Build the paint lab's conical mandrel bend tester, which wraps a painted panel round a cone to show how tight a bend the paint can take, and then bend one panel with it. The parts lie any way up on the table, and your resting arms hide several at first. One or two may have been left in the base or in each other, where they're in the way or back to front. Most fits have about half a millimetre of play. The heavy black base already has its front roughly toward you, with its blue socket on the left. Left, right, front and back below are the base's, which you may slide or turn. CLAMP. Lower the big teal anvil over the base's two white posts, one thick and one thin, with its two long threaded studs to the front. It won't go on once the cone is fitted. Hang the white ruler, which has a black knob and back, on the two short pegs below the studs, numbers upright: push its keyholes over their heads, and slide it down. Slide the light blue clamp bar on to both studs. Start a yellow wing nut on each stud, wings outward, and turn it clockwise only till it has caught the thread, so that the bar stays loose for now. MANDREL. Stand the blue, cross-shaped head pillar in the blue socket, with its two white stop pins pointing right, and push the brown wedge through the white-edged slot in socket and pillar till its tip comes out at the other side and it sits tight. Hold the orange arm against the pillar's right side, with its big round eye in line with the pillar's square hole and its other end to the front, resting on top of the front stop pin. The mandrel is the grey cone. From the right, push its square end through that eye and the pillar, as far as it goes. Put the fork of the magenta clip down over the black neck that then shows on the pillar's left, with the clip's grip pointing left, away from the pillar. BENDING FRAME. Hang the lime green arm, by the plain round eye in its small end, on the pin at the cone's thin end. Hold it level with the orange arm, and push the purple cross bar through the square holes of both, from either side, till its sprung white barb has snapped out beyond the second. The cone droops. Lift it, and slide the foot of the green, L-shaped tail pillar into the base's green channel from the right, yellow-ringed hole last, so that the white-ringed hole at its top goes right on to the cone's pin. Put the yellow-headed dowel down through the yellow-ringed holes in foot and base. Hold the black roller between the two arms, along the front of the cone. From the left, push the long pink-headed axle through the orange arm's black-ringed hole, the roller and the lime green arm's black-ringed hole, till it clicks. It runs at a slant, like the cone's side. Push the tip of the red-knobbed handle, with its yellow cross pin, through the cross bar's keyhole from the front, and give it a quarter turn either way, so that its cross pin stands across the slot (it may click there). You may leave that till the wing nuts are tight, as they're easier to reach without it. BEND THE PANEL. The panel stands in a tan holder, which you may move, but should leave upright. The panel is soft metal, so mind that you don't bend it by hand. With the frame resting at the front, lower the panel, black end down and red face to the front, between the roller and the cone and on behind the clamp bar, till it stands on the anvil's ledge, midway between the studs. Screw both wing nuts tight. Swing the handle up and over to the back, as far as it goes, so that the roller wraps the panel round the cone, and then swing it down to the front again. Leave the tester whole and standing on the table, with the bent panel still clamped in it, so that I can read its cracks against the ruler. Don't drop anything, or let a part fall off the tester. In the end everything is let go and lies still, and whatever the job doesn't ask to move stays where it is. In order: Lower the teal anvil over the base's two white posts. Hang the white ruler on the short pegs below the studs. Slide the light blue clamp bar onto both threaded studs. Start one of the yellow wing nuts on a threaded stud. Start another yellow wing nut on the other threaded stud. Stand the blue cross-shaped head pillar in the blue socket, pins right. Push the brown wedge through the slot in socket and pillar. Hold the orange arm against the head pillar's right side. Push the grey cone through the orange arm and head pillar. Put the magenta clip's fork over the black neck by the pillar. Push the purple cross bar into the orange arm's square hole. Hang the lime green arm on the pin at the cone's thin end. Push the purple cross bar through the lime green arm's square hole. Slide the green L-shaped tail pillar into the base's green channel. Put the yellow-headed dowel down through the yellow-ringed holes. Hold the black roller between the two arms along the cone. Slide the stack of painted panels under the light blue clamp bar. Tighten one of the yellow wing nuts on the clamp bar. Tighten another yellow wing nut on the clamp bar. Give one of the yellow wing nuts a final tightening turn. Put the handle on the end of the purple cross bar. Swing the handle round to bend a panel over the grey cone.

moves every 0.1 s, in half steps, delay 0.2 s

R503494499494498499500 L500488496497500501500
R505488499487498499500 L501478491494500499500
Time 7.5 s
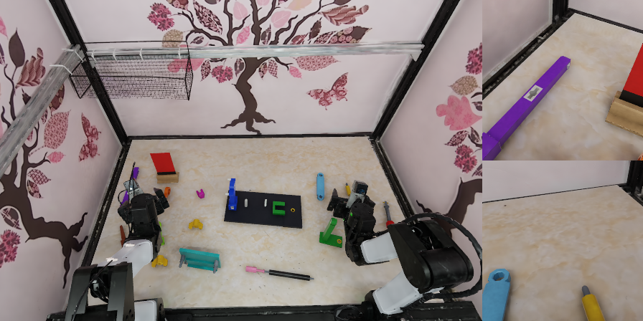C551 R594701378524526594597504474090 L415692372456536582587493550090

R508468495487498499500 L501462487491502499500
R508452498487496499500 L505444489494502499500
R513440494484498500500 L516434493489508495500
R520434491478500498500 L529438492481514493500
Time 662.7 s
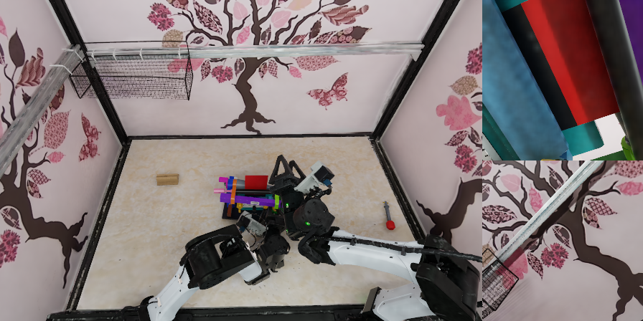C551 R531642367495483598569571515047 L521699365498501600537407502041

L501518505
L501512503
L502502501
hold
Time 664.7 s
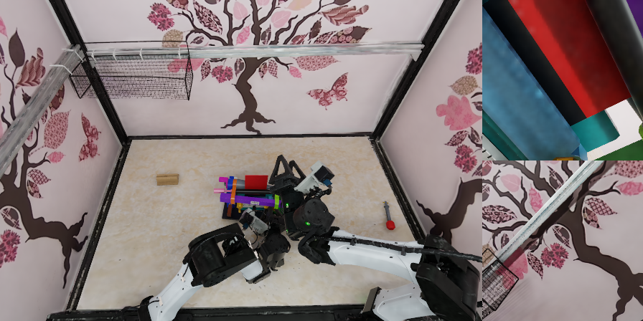C551 R531642367495483598569571515047 L522701367499501600554416502020

L499498502502500623490
L499498502502500628490
L499498502502500630490
L499498502502500630490
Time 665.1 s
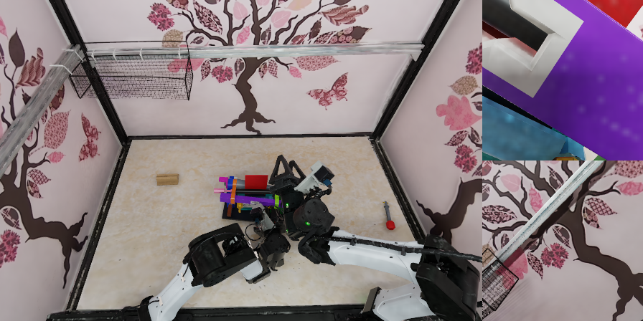C551 R531642367495483598569571515047 L523701367499500600588453501020

L499498502502500630490
L499498502502500630490
L499498502501500632490
L499498502502500597490
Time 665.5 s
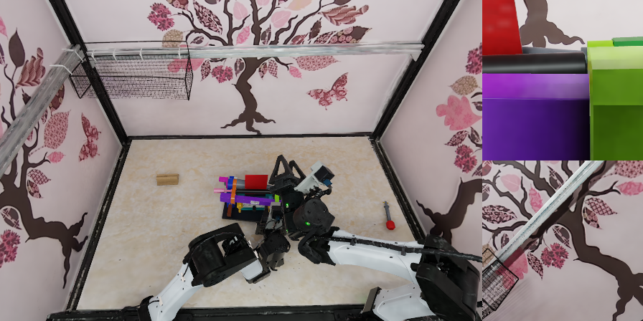C551 R531642367495483598569571515047 L524700367500499600599513500020

L499498502501500564490
L499498502500500542490
L499498502499500532490
L499498502499500528490
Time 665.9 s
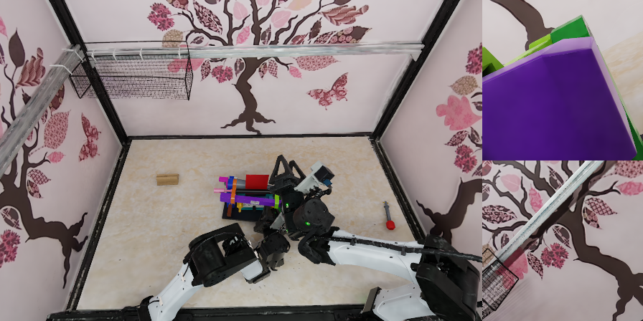C551 R531642367495483598569571515047 L525701367500499600588547500020

L499498502500500526490
L499498502500500523490
L499498502499500521490
L500498500498500518490
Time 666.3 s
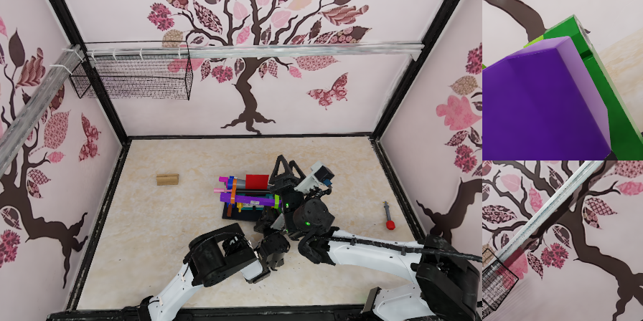C551 R531642367495483598569571515047 L525701367500498600587550500020

L500498500500500516490
L499498502500500512490
L500498500500500519490
L500498500499500525490
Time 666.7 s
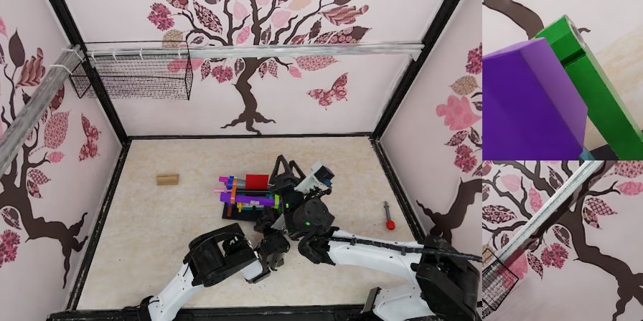C551 R531642367495483598569571515047 L525701367501498600583555500021

L500498500500500531490
L500498500499500532490
L500498500499500525490
L500498500500500516490
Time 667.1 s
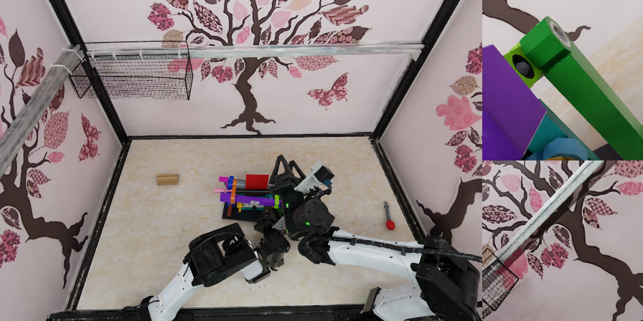C551 R531642367495483598569571515047 L525701367501498600576565500022

L500498500499500509490
hold
hold
hold
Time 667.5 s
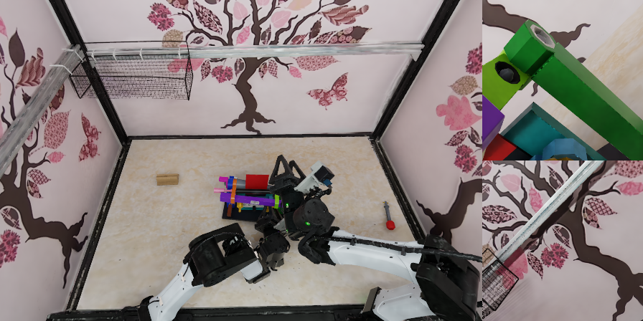C551 R531642367495483598569571515047 L525701367501498600569572500022

hold
L498498499499500497514
L498500499499500497512
L498500499499500497510
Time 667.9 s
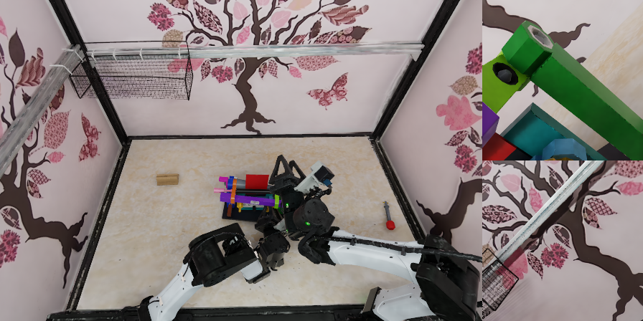C551 R531642367495483598569571515047 L525701367501498600568573500022

L499496497500498484500
L502492497504500479500
L502490497504500479500
L502490497504500479500
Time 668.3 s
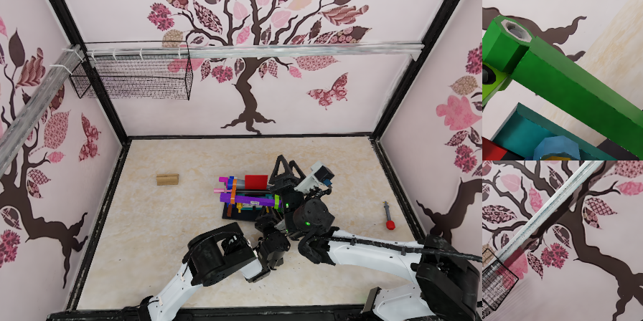C551 R531642367495483598569571515047 L525702368501500600561579499033

L502490497503500483500
L502492497503500488500
L501496498502500492500
hold
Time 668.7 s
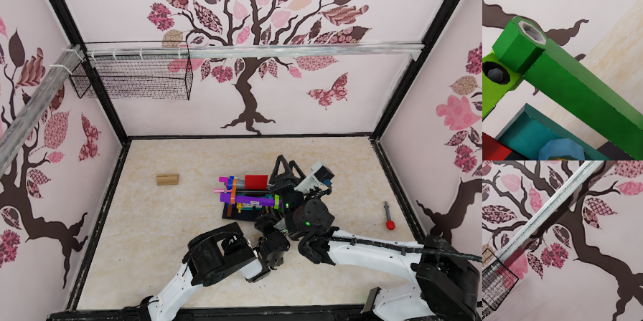C551 R531642367495483598569571515047 L525701368501499600567575500033

hold
hold
L500504500
L500506500
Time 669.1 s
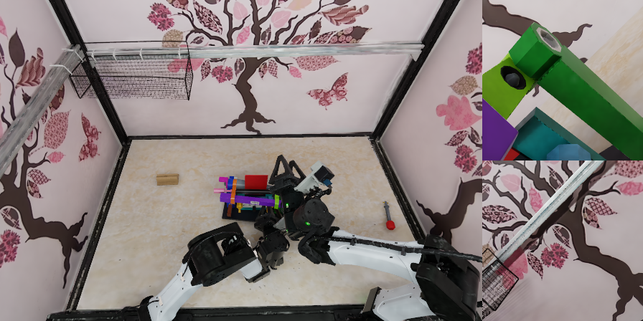C551 R531642367495483598569571515047 L525700368501498600570572501033

L500506500
L500504500
L500504500
L500504500
L494502475500496504500
L487500452499494506500
L487502436497500498500
L495496431496506488500
L492482455489514477500
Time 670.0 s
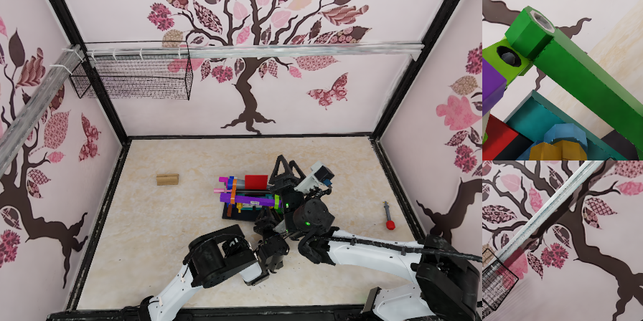C551 R531642367495483598569571515047 L524702364500499600567574500033

L487480476480522471500
L468490483469524470500
L455504482462524470500
L438526479456518473500
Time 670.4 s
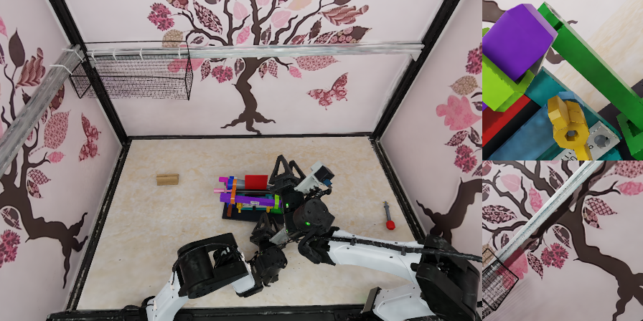C551 R531642367495483598569571515047 L522699355509504600573568491033

L431542472452514478500
L444544473458510484500
L453546474462508486500
L460544478465504488500
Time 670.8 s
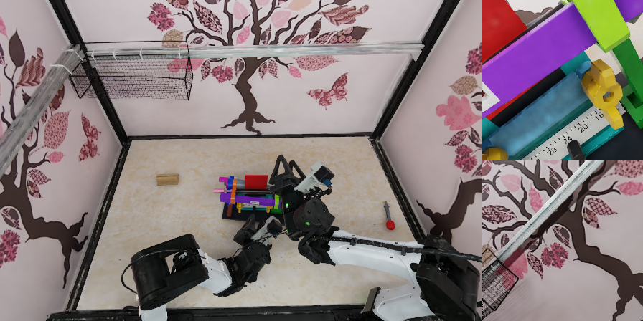C551 R531642367495483598569571515047 L511698352519519596580553473033

L455544477466502491500
L452538478467502489500
L454530479461504483500
L454524479457504478500
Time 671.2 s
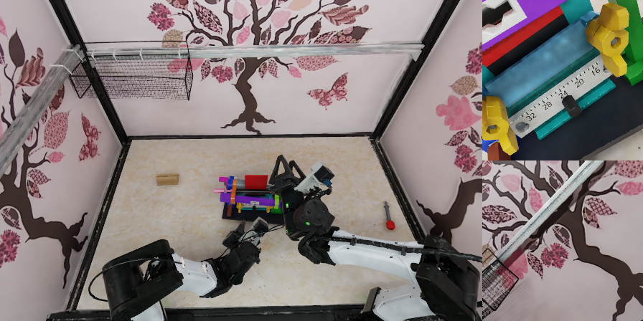C551 R531642367495483598569571515047 L504702349524532592583543464033

L462518477451512480500
L472522469448522485500
L476526462446528488500
L481528454443532489500
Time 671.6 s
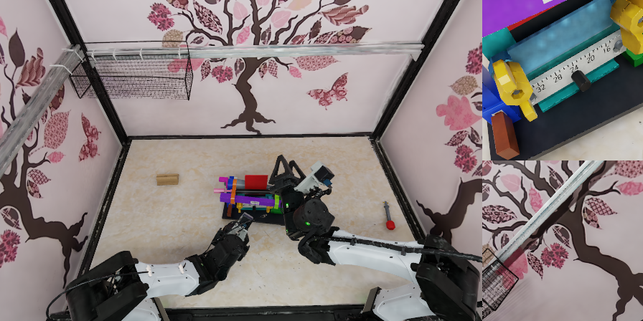C551 R531642367495483598569571515047 L497700348530544585586525456033

R488526488496510491500 L486516449443532486500
R478550479491520480500 L492500451443530482500
R473562472489522477500 L501486461450526481500
R479554466490522478500 L505478468457520483500
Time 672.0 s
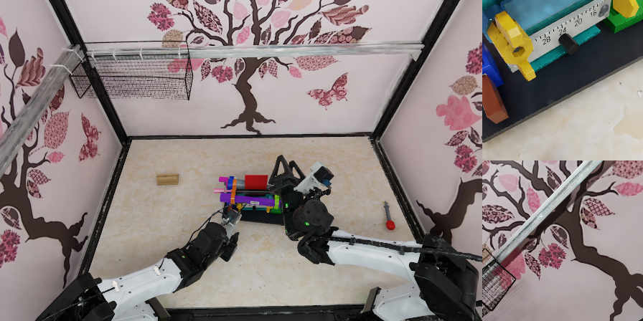C551 R530644367497484599571569513047 L491701345542559569582506444033

R492540467493522484500 L505482473462518486500
R493538465493520484500 L503482476463514487500
R487542464493516484500 L502472482467510485500
R483544462493512484500 L502462485468510483500
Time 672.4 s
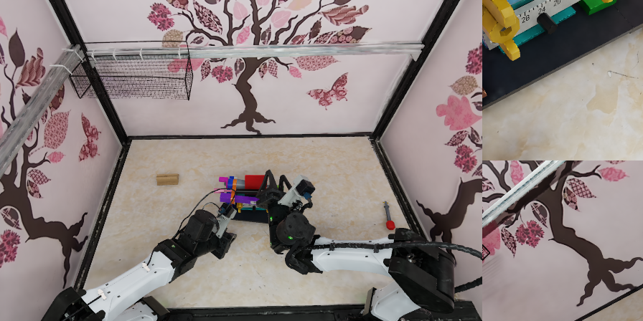C551 R523653362502490599580560504047 L490699343552567553578488439033

R479544461493510484500 L500458488468508483500
R479546461492510486500 L500456488468508483500
R471550459492508483500 L501454491467508482500
R462554458493506481500 L500448493463508480500
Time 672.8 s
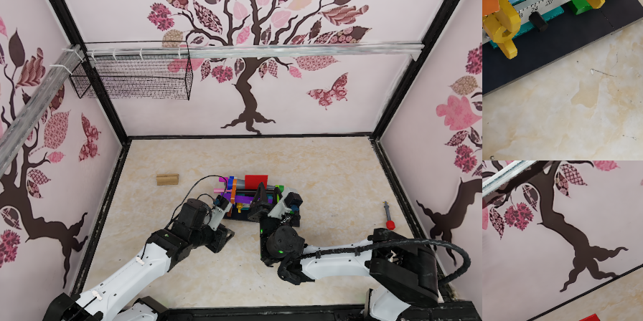C551 R519659357505493600585553500047 L489695343557569544576477440033

R456552457493504481500 L500444496461508479500
R456558468495502478500 L501444498461508479500
R460562478494502475500 L501448498461508479500
R462570486495502474500 L501450498460508480500
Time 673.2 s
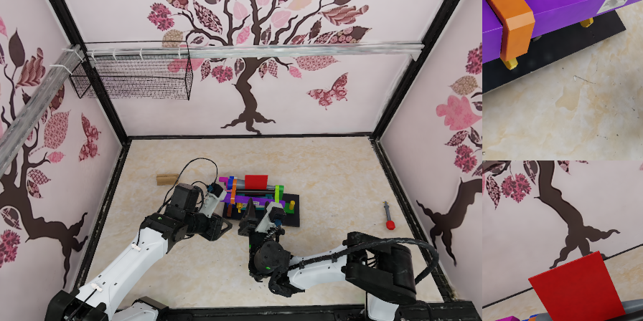C551 R511670350504496600591541498047 L487686346563570534573460445033

R472552488495502481500 L502462492469508486500
R474554493495502481500 L505460499471506487500
R473560498497502482500 L503458507472504488500
R466578502496502476500 L501450522471500487500
